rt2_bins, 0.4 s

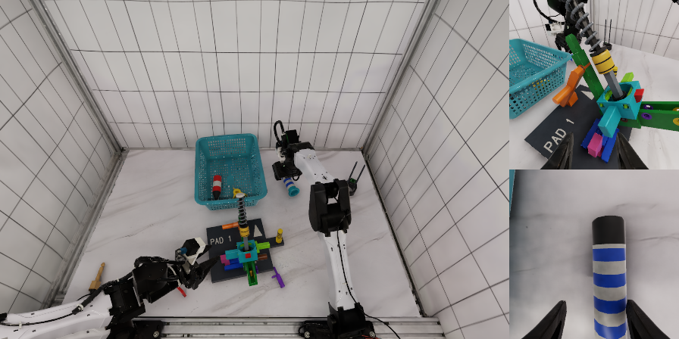R 560 -181 47, 34 13 -93, 30 -95 -2, 57. L 181 63 148, 62 -74 -27, -76 -65 0, 38. Camera -123 -60 886, 65 0 -76, 0 -100 0

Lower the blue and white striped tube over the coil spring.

0 129 128 128 128 127 129 97 128 128 128 128 128 128 153
